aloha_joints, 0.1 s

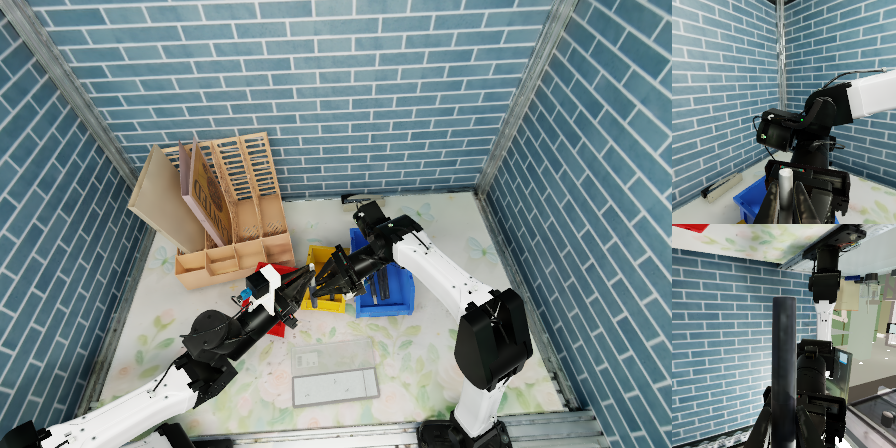R joints 25 105 91 -63 -75 103, 263 -1 259, -36 90 -24, -93 -37 -1, 14. L joints -47 67 35 45 4 1, 255 10 340, 61 -76 22, -78 -63 -3, 8. Camera -61 -36 888, 62 -2 -79, -6 -100 -2
[-0.823, 1.165, 0.611, 0.784, 0.069, 0.013, 0.09, 0.429, 1.837, 1.594, -1.095, -1.310, 1.796, 0.16]

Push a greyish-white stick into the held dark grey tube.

[-0.817, 1.214, 0.524, 0.933, 0.077, 0.011, 0.04, 0.429, 1.837, 1.594, -1.095, -1.309, 1.796, 0.00]
